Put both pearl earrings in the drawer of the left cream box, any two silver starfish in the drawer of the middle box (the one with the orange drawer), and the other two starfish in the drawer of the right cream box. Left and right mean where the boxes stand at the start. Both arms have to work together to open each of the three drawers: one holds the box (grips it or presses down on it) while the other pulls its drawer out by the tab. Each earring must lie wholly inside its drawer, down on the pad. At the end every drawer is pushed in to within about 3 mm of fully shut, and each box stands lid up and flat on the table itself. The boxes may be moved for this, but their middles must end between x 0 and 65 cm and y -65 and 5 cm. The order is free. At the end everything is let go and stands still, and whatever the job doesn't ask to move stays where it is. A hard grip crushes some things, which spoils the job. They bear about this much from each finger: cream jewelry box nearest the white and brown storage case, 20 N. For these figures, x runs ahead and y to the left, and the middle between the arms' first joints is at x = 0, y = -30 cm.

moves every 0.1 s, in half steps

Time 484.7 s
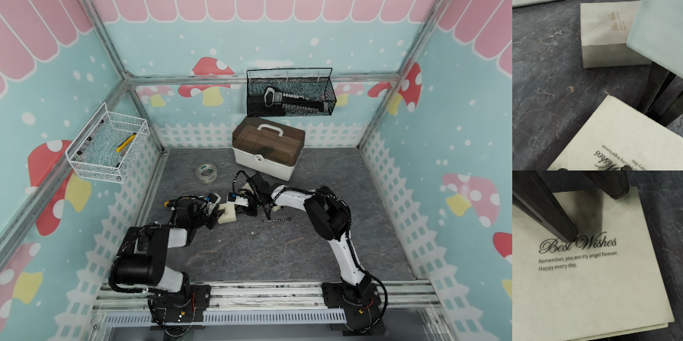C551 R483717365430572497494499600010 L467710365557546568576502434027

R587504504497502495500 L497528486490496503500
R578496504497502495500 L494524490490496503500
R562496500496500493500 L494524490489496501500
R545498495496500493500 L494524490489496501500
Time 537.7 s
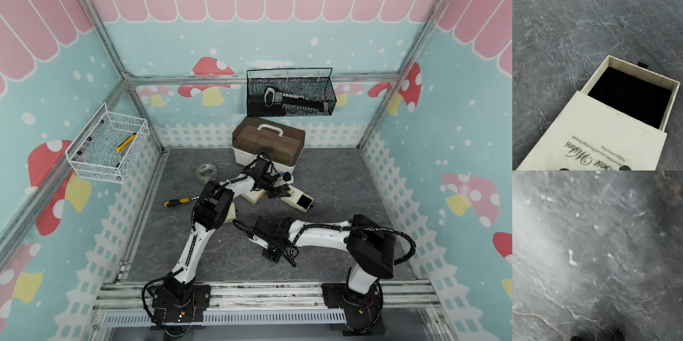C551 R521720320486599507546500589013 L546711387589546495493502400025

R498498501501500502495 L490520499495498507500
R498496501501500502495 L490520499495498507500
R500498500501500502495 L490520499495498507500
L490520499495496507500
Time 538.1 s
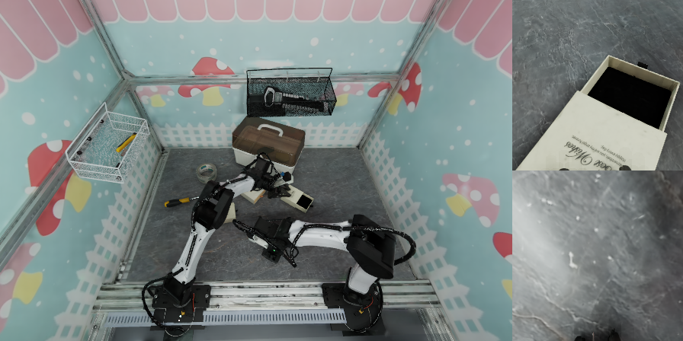C551 R521721320486599507546500589010 L546711387589546495493502400025

L490520499495496507500
L490520499495496507500
R500472500500500500507 L490520499495498507500
R500446500 L490520499495498507500
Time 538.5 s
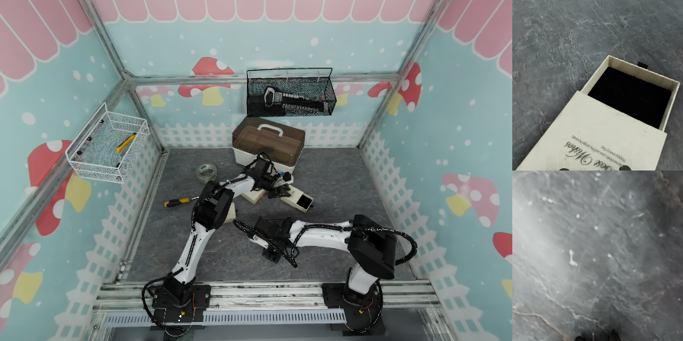C551 R521720320485599507546500589010 L546711387589546495493502400025

R498410501 L490520499495498507500
R495382503 L490520499495496507500
R499410503 L490520499495496507500
R510452497 L490520499495496507500
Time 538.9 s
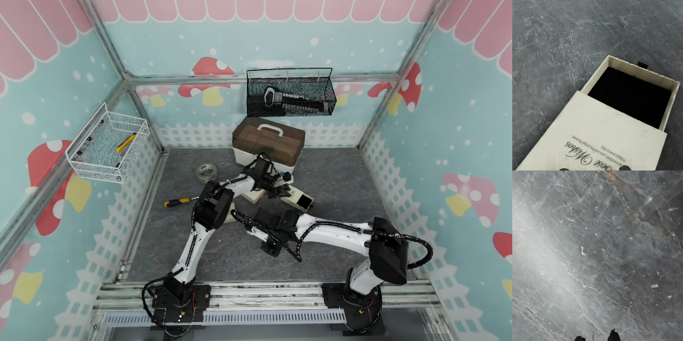C551 R518704321481598509546501589010 L546711387589546495493502400025

R518492492494500490500 L490520499495498507500
R515502494495500491500 L490522499495498507500
R506500499 L490520499495498507500
L490520499495496507500
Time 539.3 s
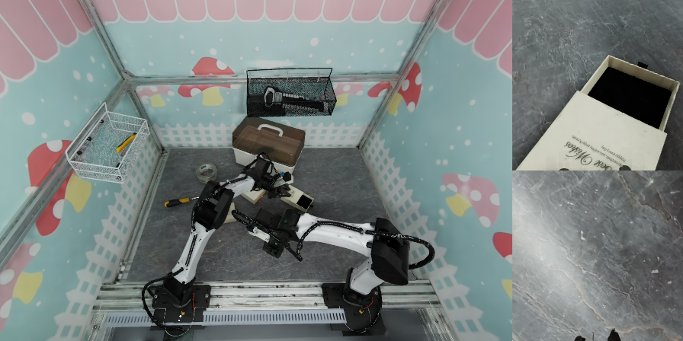C551 R521704320485599507546501589010 L546711387589546495493502400025

L490520499495496507500
R497498502 L490520499495496507500
R495500503 L490520499495498507500
R497502502 L490520499496498509500
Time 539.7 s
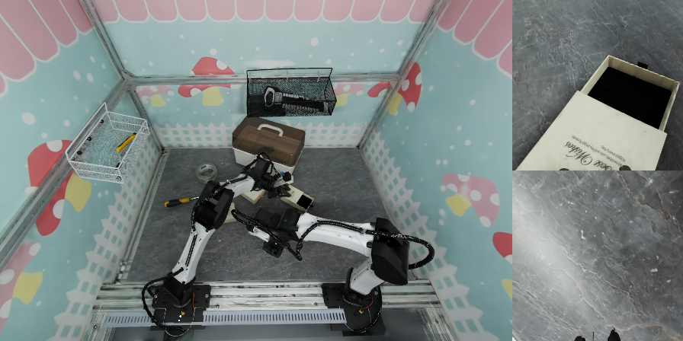C551 R521703320485599507546501589010 L546711387589546495493502400025

L490520499495498507500
L490520499495496507500
L490520499495496507500
L490520499495496507500
R517500525502490503500 L490520499495498507500
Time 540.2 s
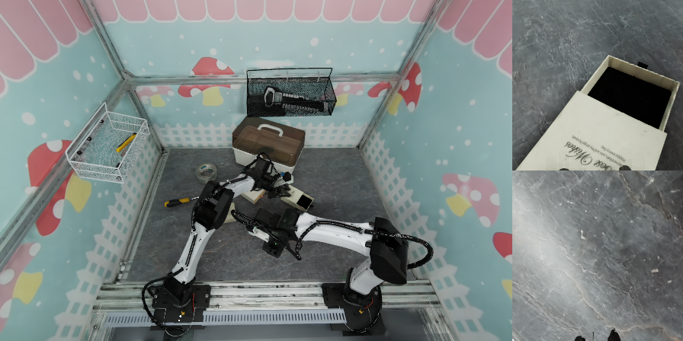C551 R521704320485599507546501589010 L546711387589546495493502400025

R533502550504480507500 L490520499495498507500
R533502550504480507500 L490520499495496507500
R540502551503472510500 L490520499495496507500
R538500550505464513500 L490520499495496507500
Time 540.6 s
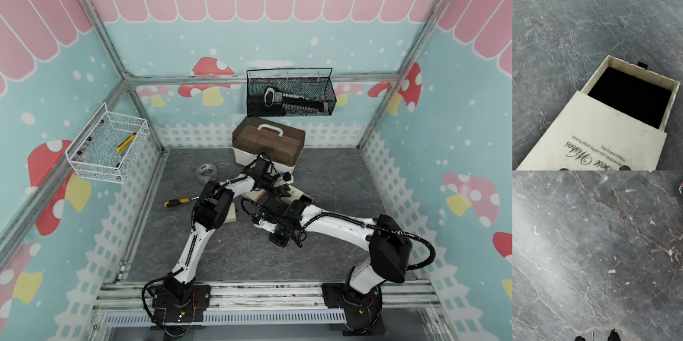C551 R527705330484598507540500592010 L546711387589546495493502400025

R543500556504460516500 L490520499495498507500
R533500541505468513500 L490520499495498507500
R529498539503464514500 L490520499495498507500
R531500542503460514500 L490520499495496507500
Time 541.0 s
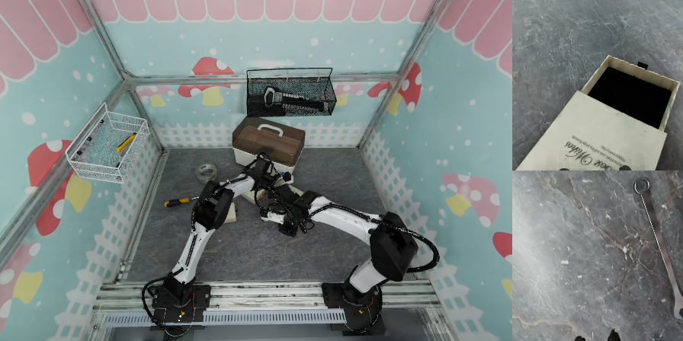C551 R533705340478597506528500596010 L546711387589546495493502400025

R540500555503458517500 L490520499495496507500
R531502542502466512500 L490520499495496507500
R524502542501462513500 L490520499495498507500
R522500547500460516500 L490520499495498507500
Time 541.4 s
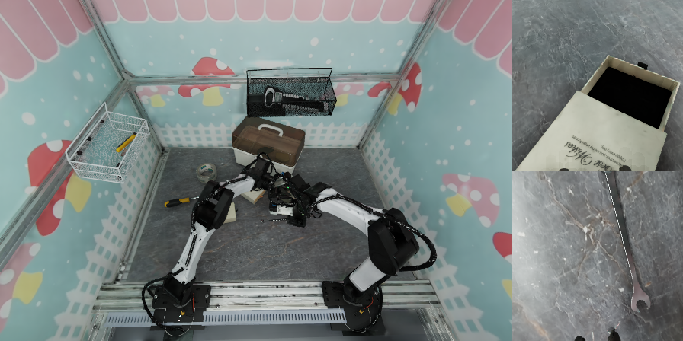C551 R541705349473596504515500599010 L546711387589546495493502400025

R532498560499458519500 L490520499495498507500
R527500540499466514500 L490520499495496507500
R525500532498464513500 L490520499495496507500
R526500534496460514500 L490520499495496507500
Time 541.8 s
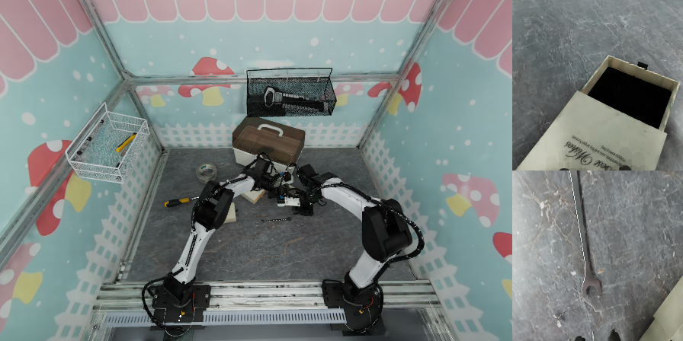C551 R546706358469595502503499600010 L546711387589546495493502400025

R535500549495458516500 L490520499495498507500
R531502535494468515500 L490520499495498507500
R528504525493466513500 L490520499495498507500
R528504525492462514500 L490520499495496507500
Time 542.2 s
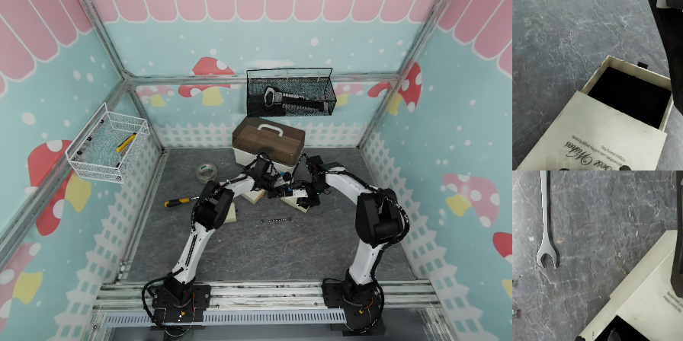C551 R553706370465593497487498599010 L546711387589546495493502400025

R531506535491462517500 L490520499495496507500
R528524521490472515500 L490522499495496507500
R518538495490478510500 L490520499495498507500
R499536478489484509500 L490520499495498507500
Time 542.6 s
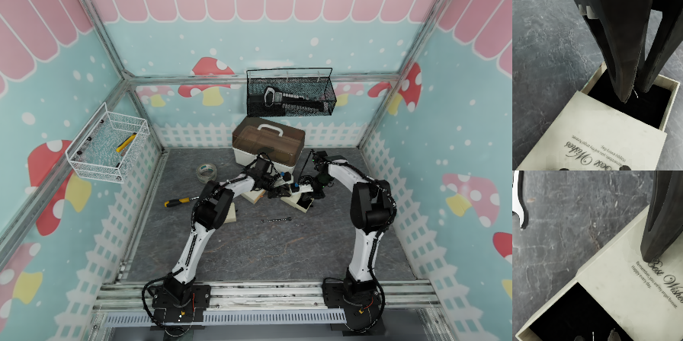C551 R559709377462592493477498597010 L546711387589546495493502400025

R491530475491490508500 L490520499495498507500
R492524477491494508500 L490520499495496507500
R492522477492496507500 L490520499495496507500
R493518479492498507514 L490520499495496507500
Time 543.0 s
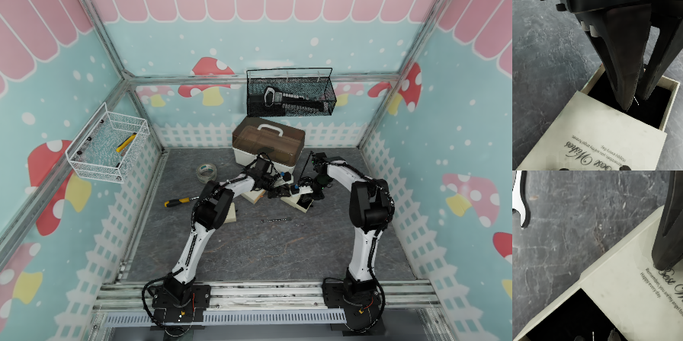C551 R559712377462592491473498596012 L546711387589546495493502400025

R493516479491498505512 L490520499495498507500
R493514479491498505506 L490520499495498507500
R493512479491498505500 L490520499495498507500
R493512479491498505500 L490520499495496507500
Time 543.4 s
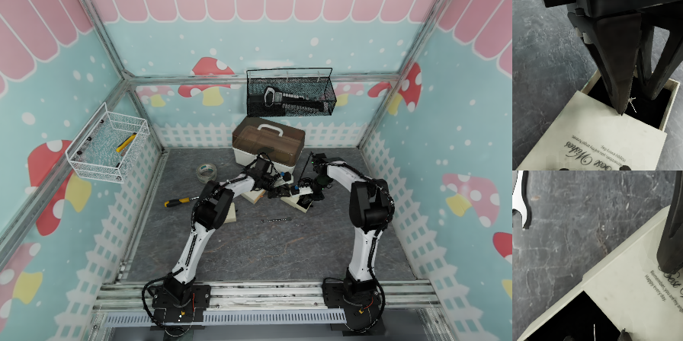C551 R558712376461592491473499596022 L546711387589546495493502400025

R495512482491498505500 L490520499495496507500
R495484487495500503500 L490520499495496507500
R496454493 L490520499496498509500
R491436473499498494500 L490520499496498509500
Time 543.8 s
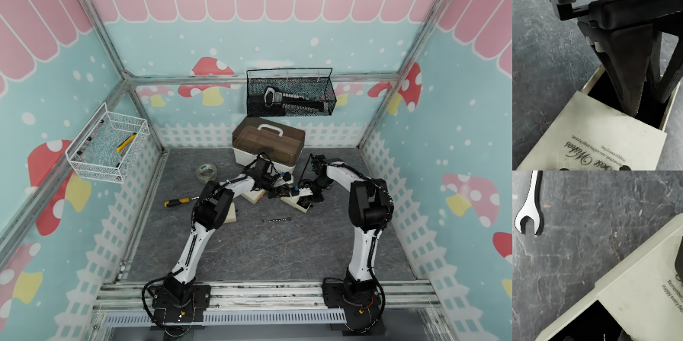C551 R558713374460591487472502596022 L546711387589546495493502400026

R484420459505496488500 L490520499495496507500
R479436434509494479505 L490520499495496507500
R481458421512494473505 L490520499495496507500
R492484422510496469500 L490520499495498507500
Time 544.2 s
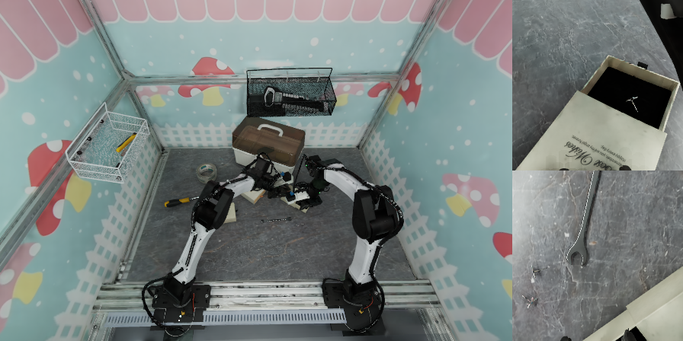C551 R552706363467593486466502594026 L546711387589546495493502400026

R504496459510502476500 L490520499496498509500
R507496480513504479505 L490520499495498507500
R505492488515504482505 L490520499495496507500
R505490484515504482500 L490520499495496507500
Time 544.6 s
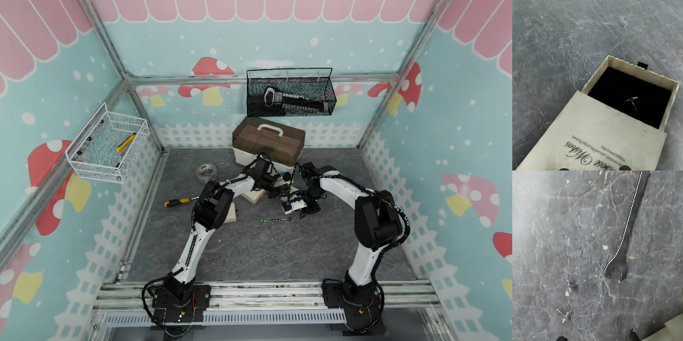C551 R551708356476596485465505593030 L546711387589546495493502400026

R498486485516502484500 L490520499495496507500
R501486490515502487500 L490520499495498507500
R504486495514504488500 L490520499495498507500
R504486495515504489500 L490520499495498507500
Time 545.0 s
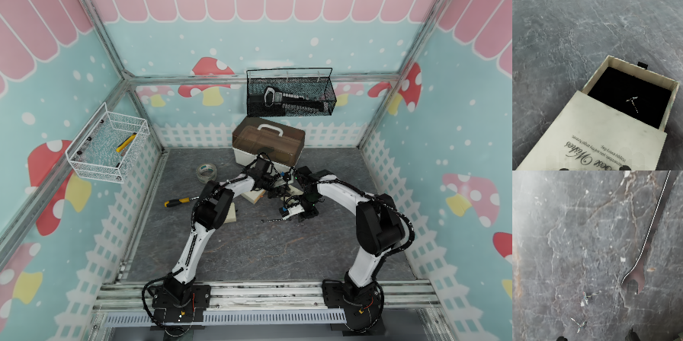C551 R550708352481597487464505593030 L546711387589546495493502400026

R504486495515504489500 L490520499495496507500
R503484494513502490500 L490520499495496507500
R504484500514502492500 L490520499495496507500
R506484506512504493500 L490520499495498507500
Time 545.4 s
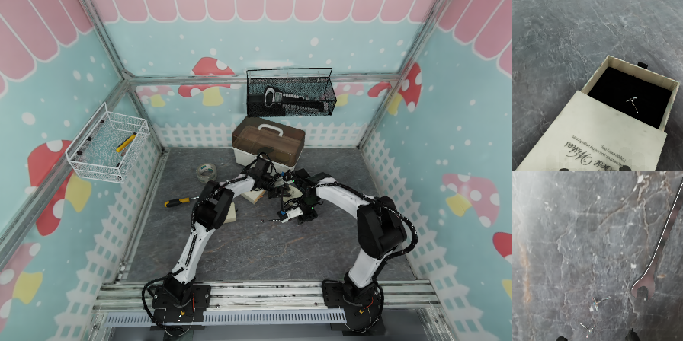C551 R549709350484598488463505593030 L546711387589546495493502400026

R507484508511504496500 L490520499495498507500
R506482510511504496500 L490520499495496507500
R506482510511504496500 L490520499495496507500
R506482510510504497500 L490520499495496507500
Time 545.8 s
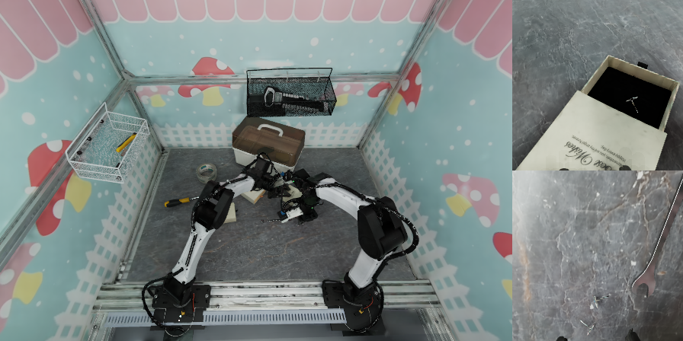C551 R550708350485598490464504593030 L546711387589546495493502400026

R505484509508502498500 L490520499495498507500
R503492505 L490520499495498507500
R502496503 L490520499495498507500
L490520499495496507500
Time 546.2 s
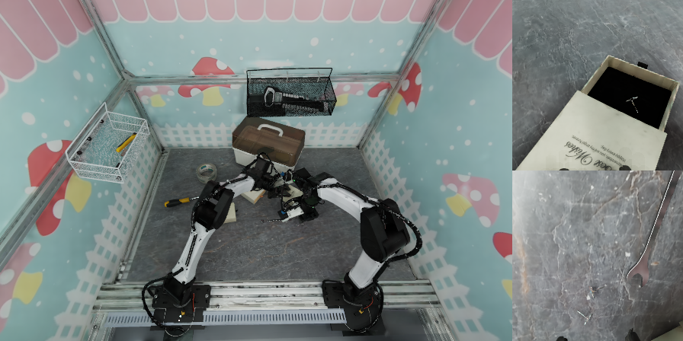C551 R550707351485599493465502594030 L546711387589546495493502400026

L490520499495496507500
L490520499495496507500
L490520499495498507500
L490520499495498507500
L490520499495498507500
L490520499495496507500
L490520499495496507500
L490520499495496507500
L490520499495498507500
R498502501502516499495 L490520499495498507500
R497506499502530499495 L490520499495498507500
R497510499502544499494 L490520499495496507500
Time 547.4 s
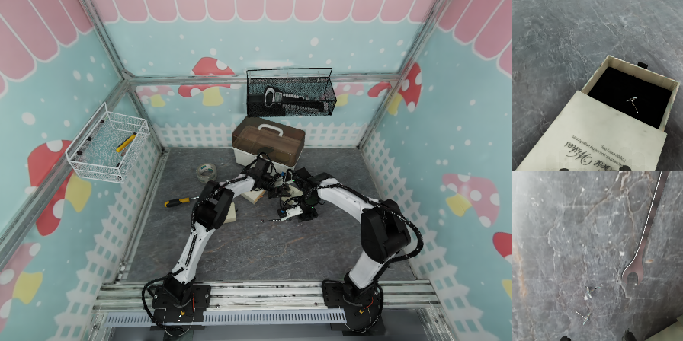C551 R550706351485599495472500596025 L546711387589546495493502400026

R500516496500550496500 L490520499495496507500
R502522496499554494500 L490520499495496507500
R502522496499556494500 L490520499495498507500
R503522498500558496500 L490520499495498507500
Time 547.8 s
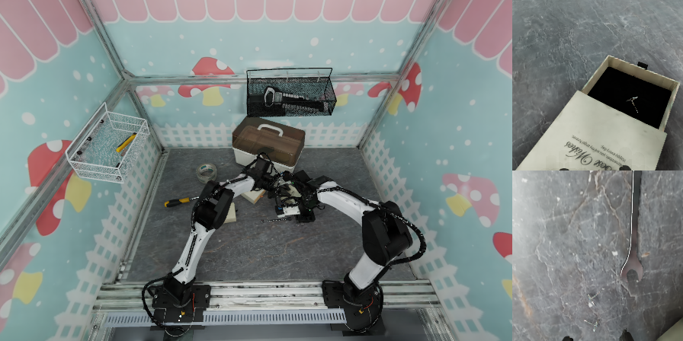C551 R549708351485599498492501600023 L546711387589546495493502400026

R503520498500558496500 L490520499495498507500
R502520499502558495500 L490520499495496507500
R502522499501558493500 L490520499495496507500
R503522498499558494500 L490520499495496507500
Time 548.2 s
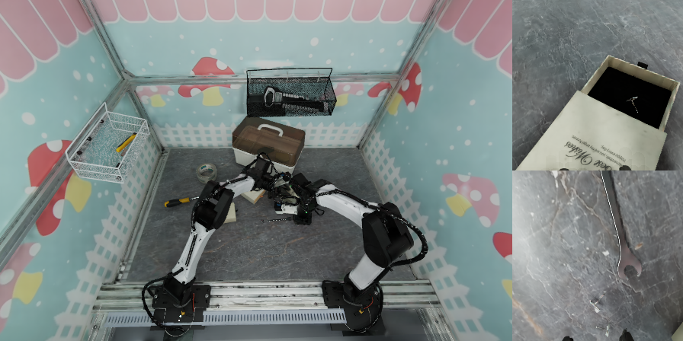C551 R549709350487599502522501598023 L546711387589546495493502400026

R504522500500558496500 L490520499495498507500
R506524499500558496500 L490520499495498507500
R503524498499558494500 L490520499495498507500
R504536500500552496500 L490520499495496507500
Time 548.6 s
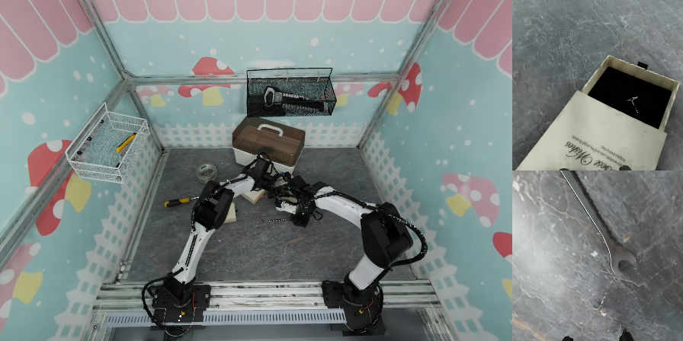C551 R549711350490599504547501588023 L546711387589546495493502400026

R503548501500544496500 L490520499495496507500
R507554501500530496500 L490520499495496507500
R505550502500518496500 L490520499495498507500
R504544502500510496500 L490520499495498507500
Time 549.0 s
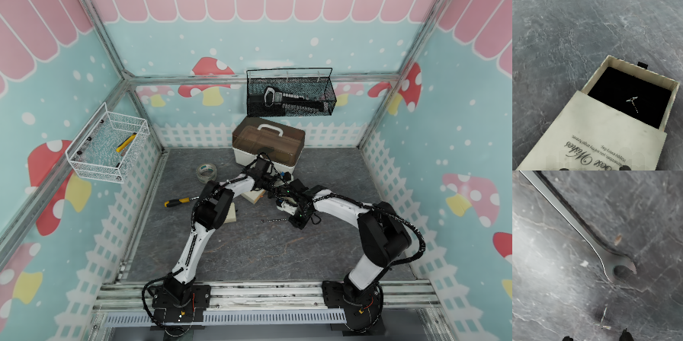C551 R549715349490599506559501581023 L546711387589546495493502400026

R504538502500506496500 L490520499495498507500
R504534500 L490520499495496507500
R506532499 L490520499495496507500
R507530496497502495495 L490520499495496507500
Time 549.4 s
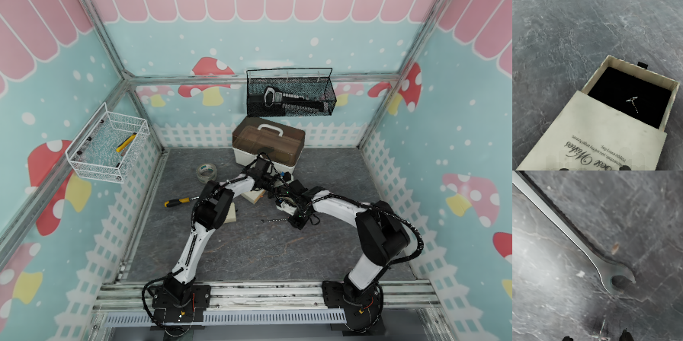C551 R548717350490599507560501580022 L546711387589546495493502400026

R509528495497502495495 L490522499495498507500
R509526495497502495494 L490520499495498507500
R510526494497502495494 L490520499495498507500
R509524495497502495494 L490520499495496507500
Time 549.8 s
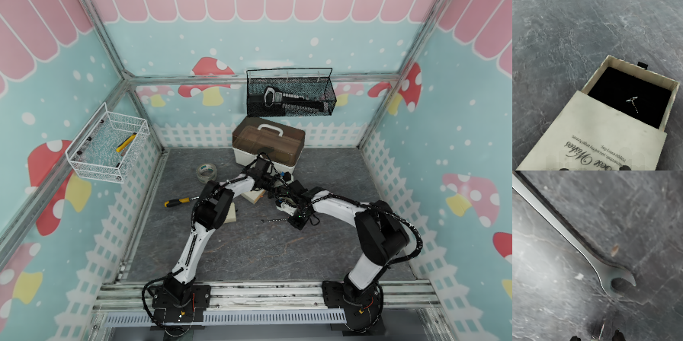C551 R549718350490599507560501580014 L546711387589546495493502400026

R509522495497500495494 L490520499495496507500
R503512498498500497495 L490520499495496507500
R502504499500500500495 L490520499495498507500
L490520499495498507500
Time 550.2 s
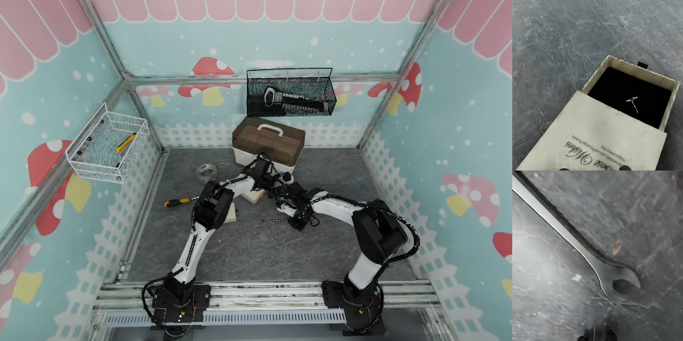C551 R549720350492599506561500580007 L546711387589546495493502400026

R502504499 L490520499495498507500
R502504499 L490520499495496507500
R502504499 L490520499495496507500
R502478499 L490520499495496507500
R502452499 L490520499495498507500
R502414499 L490520499495498507500
R499376503 L490520499495498507500
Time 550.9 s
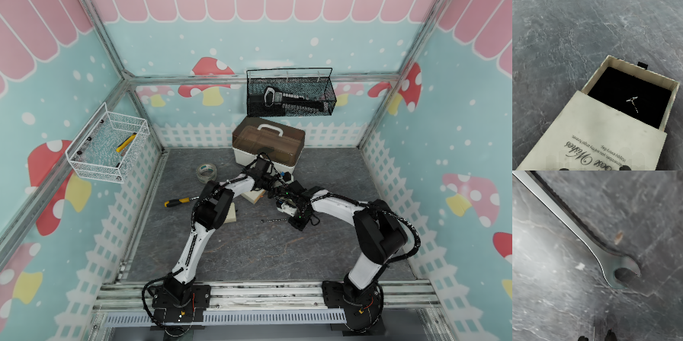C551 R549716349493600504561501579006 L546711387589546495493502400026

R498388504 L490520499495496507500
R502424496 L490520499495496507500
R510464485 L490520499495496507500
R511478487 L490522499495498507500
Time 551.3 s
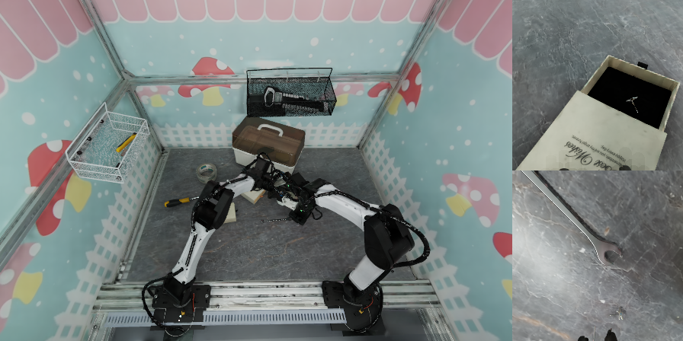C551 R549707350491599506561501579006 L546711387589546495493502400026

R506478494 L490520499495498507500
R503478498 L490520499495498507500
R501478502 L490520499495496507500
R498478505 L490520499495496507500
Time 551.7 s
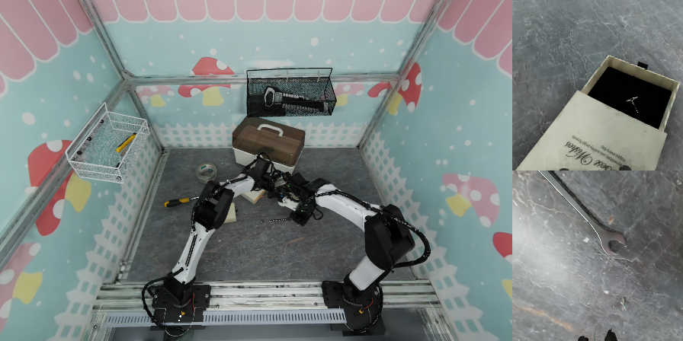C551 R550705349493600504561501579006 L546711387589546495493502400026

R497484506 L490520499495496507500
R498492504 L490520499495498507500
L490520499495498507500
L490520499495498507500
L490520499495496507500
R511496528508498509500 L490520499495496507500
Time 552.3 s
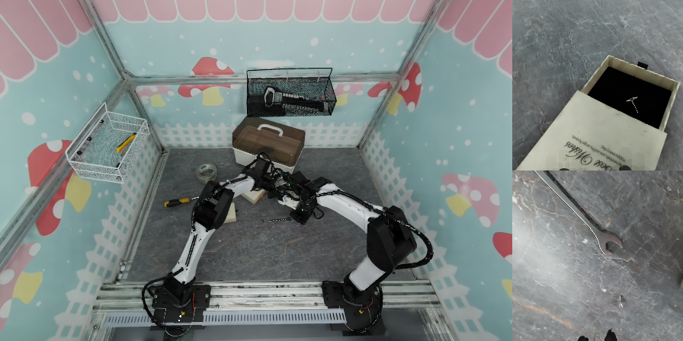C551 R549704349492600505561501579006 L546711387589546495493502400026

R523492553515496519500 L490520499495496507500
R532490576521496529500 L490520499495498507500
R531492583525492536500 L490520499495498507500
R514502561519488530500 L490520499495498507500
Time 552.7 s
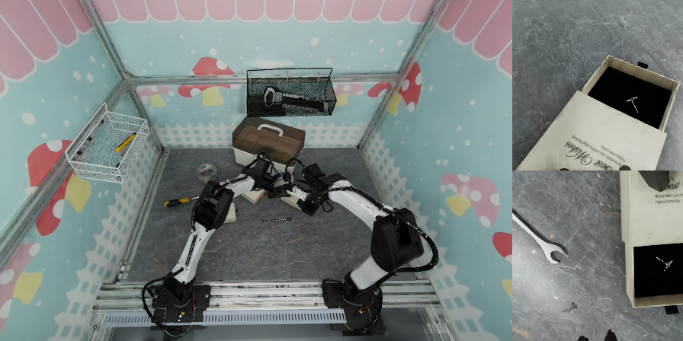C551 R557701361481597516563499578006 L546711387589546495493502400026

R509512561520486532500 L490520499495496507500
R508516567522484536500 L490520499495496507500
R506520559520486532500 L490520499495498507500
R510532566520488532500 L490520499495498507500
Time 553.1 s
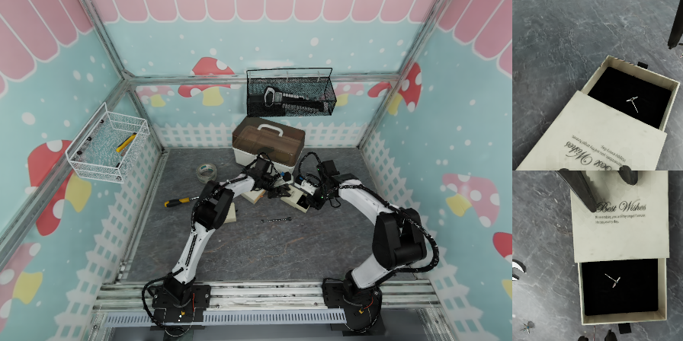C551 R562701370469592525561499579006 L546711387589546495493502400026

R505546566520486535500 L490520499495498507500
R498546549514486529500 L490520499495496507500
R494548531510490522500 L490520499495496507500
R484544516509490516500 L490520499495498507500
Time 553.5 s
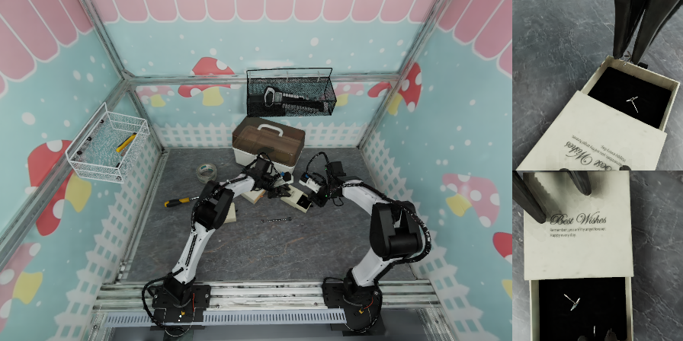C551 R565707377459586530559500581006 L546711387589546495493502400026

R481542506504490511500 L490520499495498507500
R485544502500494509500 L490520499495498507500
R487536501499494507500 L490520499495496507500
R487530498499496507500 L490520499495496507500
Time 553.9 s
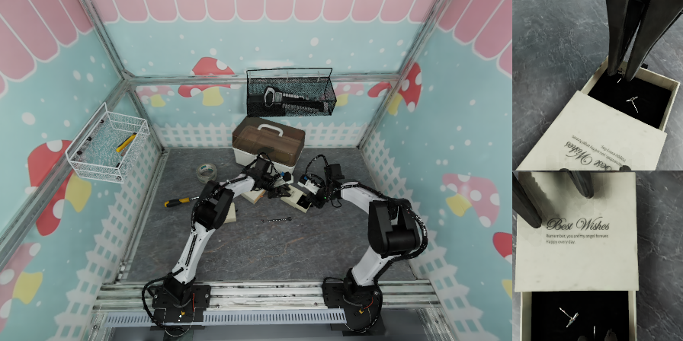C551 R564710378457585531557499582006 L546711387589546495493502400026

R489526497499496507513 L490520499495498507500
R490524494497496506513 L490520499495498507500
R489524493497496506509 L490520499495498507500
R489522493497496506500 L490520499495496507500
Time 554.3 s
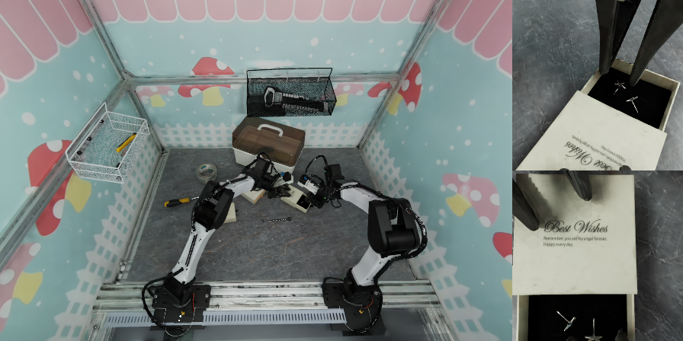C551 R564711379457584532557499582018 L546711387589546495493502400026

R489524493497496506500 L490520499495496507500
R493520492496498505500 L490520499495496507500
R494488497 L490520499495498507500
R497456502 L490520499495498507500
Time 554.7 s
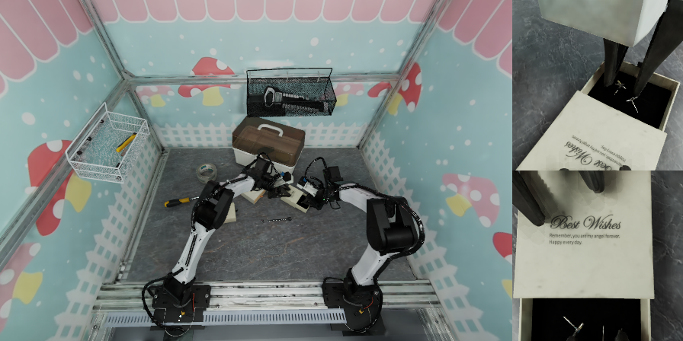C551 R563713378455584529556502583018 L546711387589546495493502400026

R511436491504500507508 L490520499495498507500
R523420484511500512508 L490520499495496507500
R530434476513500515518 L490520499495496507500
R529462470513500515514 L490520499495496507500
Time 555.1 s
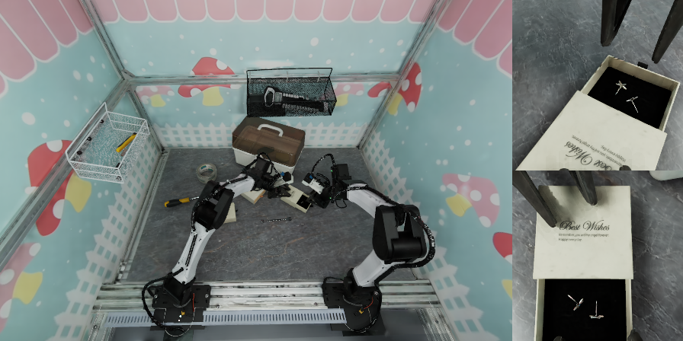C551 R566705376450580533557501582036 L546711387589546495493502400026

R521490468507498512508 L490520499495498507500
R513498474506496510500 L490520499495498507500
R512486489510498510500 L490520499495498507500
R510480494512498509500 L490520499495496507500
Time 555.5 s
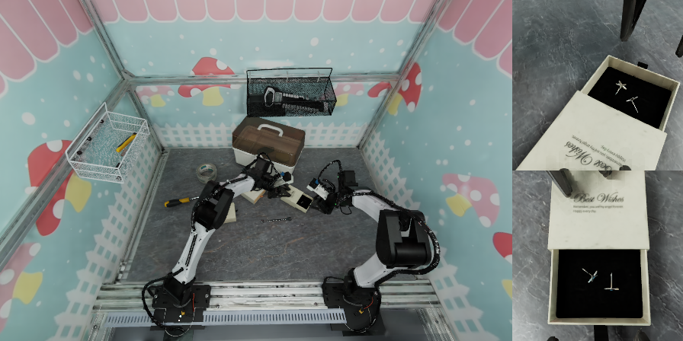C551 R569707371446578533556504583040 L546711387589546495493502400026

R510480494514498508500 L490520499495496507500
R509482492511498507500 L490520499495496507500
R509484492510498506500 L490520499495498507500
R505482497509500504500 L490522499495498507500
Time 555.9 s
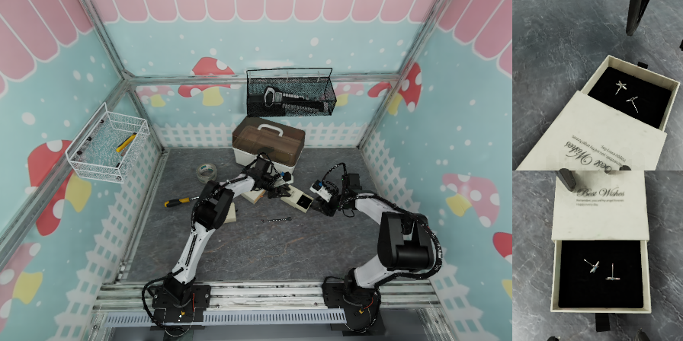C551 R570707370443575534556504583040 L546711387589546495493502400026

R503482501508500502500 L490520499495498507500
R501482502507500501500 L490520499495496507500
R504482502505500502500 L490520499495496507500
R503484501 L490520499495498507500
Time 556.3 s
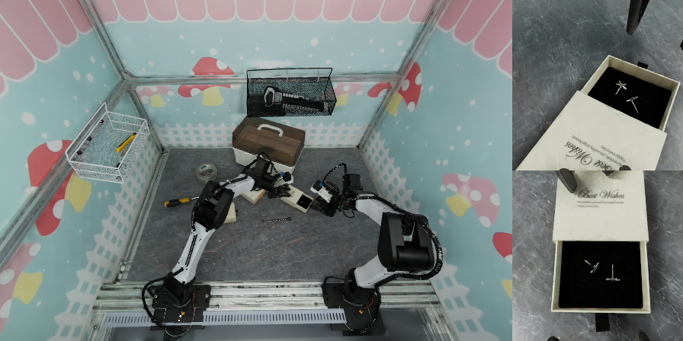C551 R571707370443574535555503583040 L546711387589546495493502400026

R503484501 L490520499495498507500
R503486501 L490520499495498507500
R500492500 L490520499495496507500
L490520499495496507500
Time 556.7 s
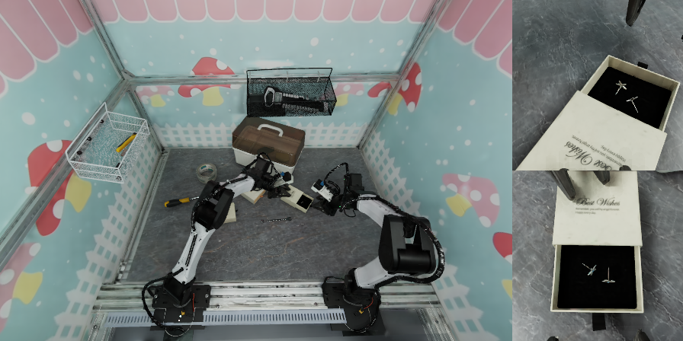C551 R571705370442573537555501583040 L546711387589546495493502400026

L490520499495496507500
L490520499496498509500
L490520499495498507500
L490520499495496507500
R503526498500500500495 L490520499495496507500
R505554497500500500495 L490520499495498507500
R505568497500500500494 L490520499495498507500
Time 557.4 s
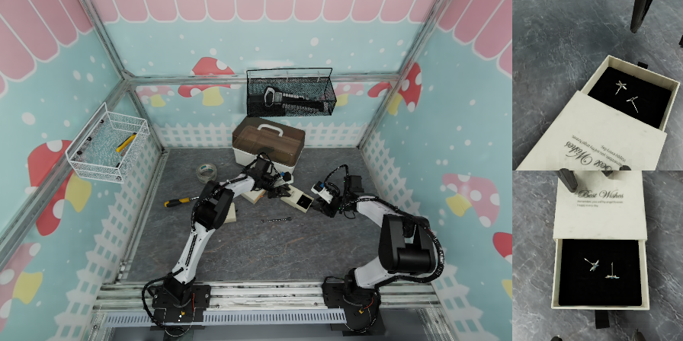C551 R571708369442573536556502583035 L546711387589546495493502400026

R505570502 L490520499495498507500
R502548508 L490520499495496507500
R502532512506500499500 L490520499495498507500
R495520516506500499500 L490520499495496507500
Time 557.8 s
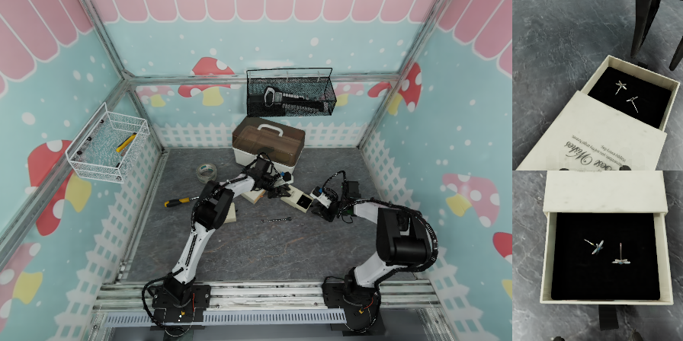C551 R571715368443573536556502583033 L546711387589546495493502400026

R489518518 L490520499495498507500
R473516522 L490520499495498507500
R463516528 L490520499495496507500
R450512538 L490520499495496507500
